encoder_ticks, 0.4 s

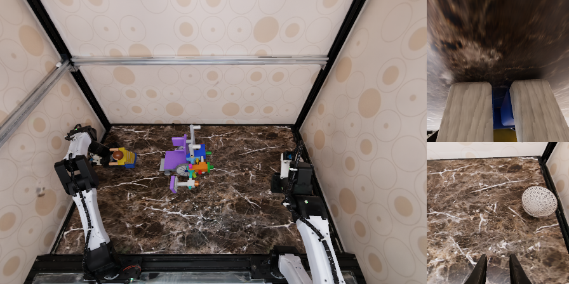R joints -3 49 46 -38 -1 0, 278 -320 209, 75 -3 -66, -4 -100 0, 27. L joints 22 153 138 -80 30 -72, 483 417 24, 13 -49 -86, 99 13 8, 81. Camera -109 -58 888, 64 -1 -77, 0 -100 1
2014,2605,2570,1618,2041,2043,27,2298,3786,3618,1138,2387,1226,81

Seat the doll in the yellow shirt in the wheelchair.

2014,2605,2570,1618,2041,2043,27,2294,3782,3604,1149,2373,1225,82
